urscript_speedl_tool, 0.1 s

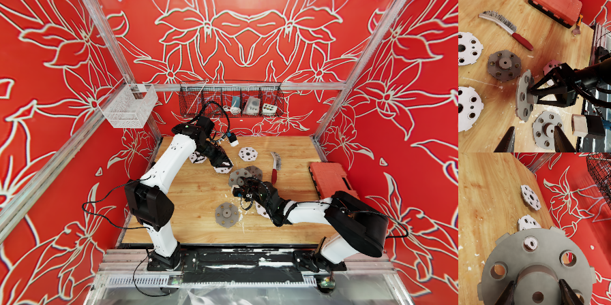R 57 668 369, -60 31 74, 30 -77 57, 42. L -8 537 395, 66 75 1, 33 -28 -90, 35. Camera 791, -1 76 64, 100 1 0

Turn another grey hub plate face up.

speedl(in_tool([-0.006, 0.024, -0.013, -0.09, 0.16, -0.12]), a=5) # right
rq_move(255) # right
speedl(in_tool([0.000, 0.000, 0.000, 0.00, 0.00, 0.00]), a=5) # left
rq_move(161) # left
